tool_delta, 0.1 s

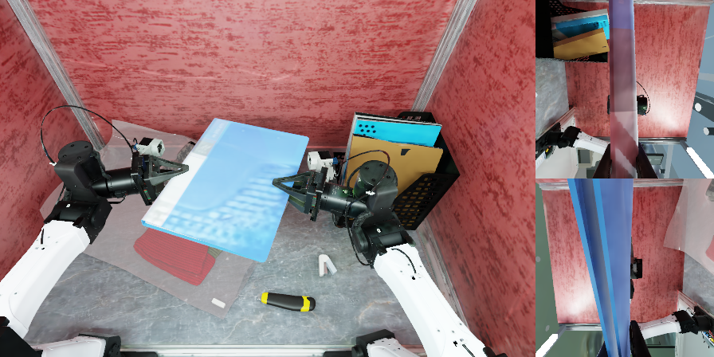R 27 495 392, -96 1 29, 1 100 -1, 7. L -172 495 424, 98 0 22, 0 -100 3, 20. Camera 872, 0 77 64, 100 -1 0

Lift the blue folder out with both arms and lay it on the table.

R501490500502501498493 L496506498499498505488
